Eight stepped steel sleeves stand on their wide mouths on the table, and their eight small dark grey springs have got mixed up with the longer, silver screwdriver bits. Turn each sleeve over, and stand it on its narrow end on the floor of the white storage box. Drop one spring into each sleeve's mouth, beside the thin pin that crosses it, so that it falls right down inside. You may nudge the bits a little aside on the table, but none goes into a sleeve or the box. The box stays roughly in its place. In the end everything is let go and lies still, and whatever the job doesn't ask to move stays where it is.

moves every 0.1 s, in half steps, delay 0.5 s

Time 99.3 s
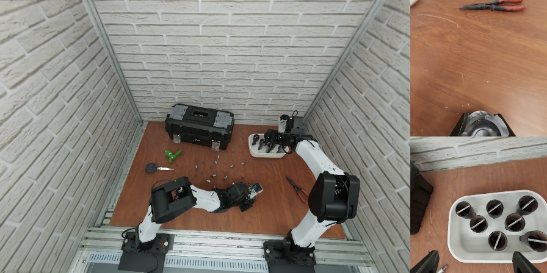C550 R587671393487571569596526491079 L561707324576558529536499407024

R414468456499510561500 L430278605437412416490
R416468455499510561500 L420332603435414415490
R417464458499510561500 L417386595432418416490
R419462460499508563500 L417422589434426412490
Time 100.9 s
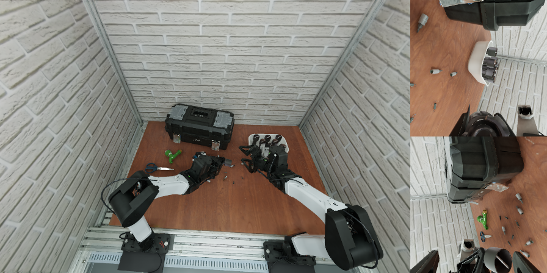C550 R541670363435533568518594471080 L521681365562536569516407534024

R496494492 L489420513519494481490
R497492497 L489420513519494481490
R497492497 L491426514519494481490
R496492494 L493442512516496485490
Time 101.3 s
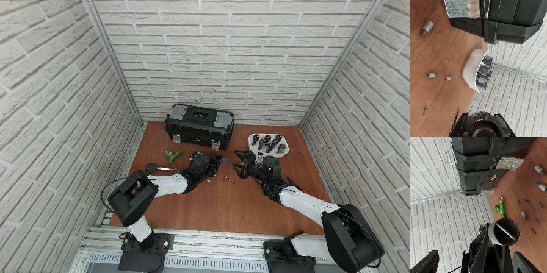C550 R533669358432523569500595470080 L519681366561536571510408538024

R496492494 L497468508510498491490
R498492495 L499492502
R499494497 L501506498
L501508498
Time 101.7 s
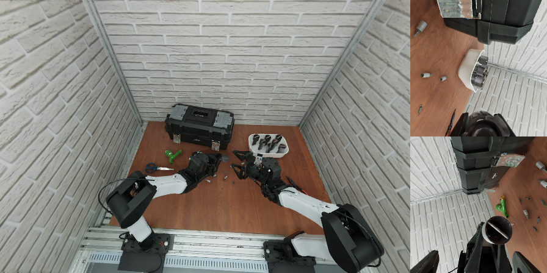C550 R533669358432522570500595469080 L518675367561530573506406534024

L501506498
L501504498
L501504498
L501504498
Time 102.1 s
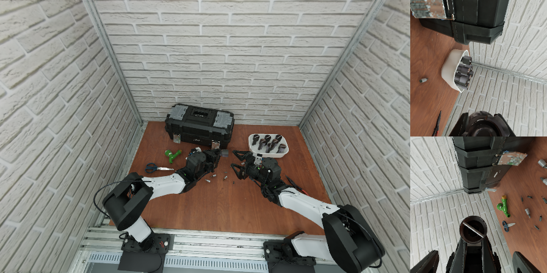C550 R533668358432521570499595470080 L518670368561523575501404529024

L501504498
L501504498
L501504498
L503504499
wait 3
R499500502
R496500505502500501500
R480502527504502501500
R462502546503504503500
R448508562503504503483
R443498571505504504483
R459486555507502505490
R473484539505502504500
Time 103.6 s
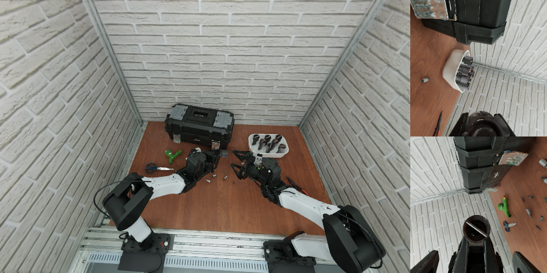C550 R532668358432521570498595470080 L518671368561524575501404529024

R487484523505502504460
R491486518506502502460
R492492516504500501460
R491498512502500501464 L501496503
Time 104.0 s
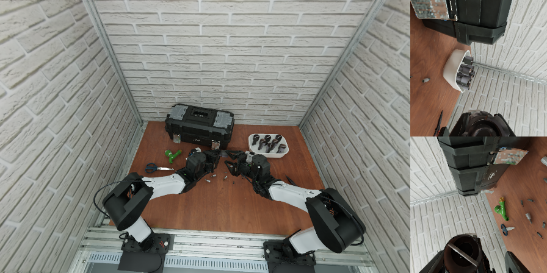C550 R524674365432524569500594467063 L518671368561524575501404530024

R491498512502500501464 L501496503
R491498512502500501464 L501496503
R494498511 L502494501501500498540
R497498508 L502494501501500498540
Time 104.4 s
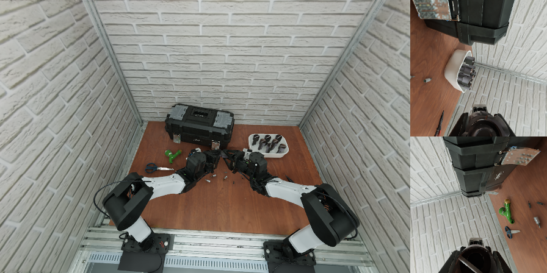C550 R523672367432522570498595469037 L518672368561525575502405530024

R501496504 L503498499500500500540
R501476504508500503490 L501510496497500503519
R501474503508500503490 L489510483494500504514
R499472502509498503490 L477512468494500506506
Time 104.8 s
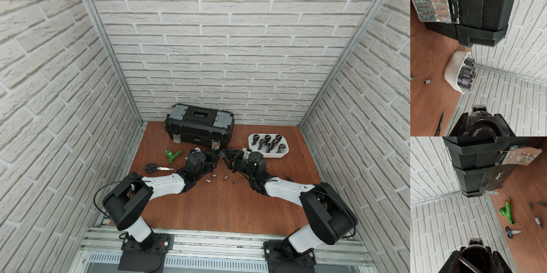C550 R522672368432522570498595469037 L517671369560525576501405530029

R513468500509496505490 L461516448491504512500
R527470497509494505490 L450522433491506518500
R543486494506492494490 L454546439489520547500
R558500491505490481490 L461584448486534580500
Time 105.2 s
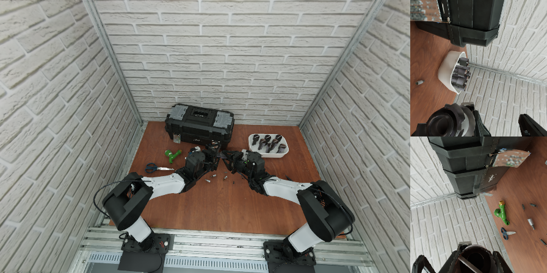C550 R522676368433526569500594465037 L517669369561521577499404527079

R573520492503482450490 L462608463484542605500
R582540497500474423490 L456604474484546615500
R592530516503472410490 L449586477488548615460
R598510529509470403490 L446578474488550615460
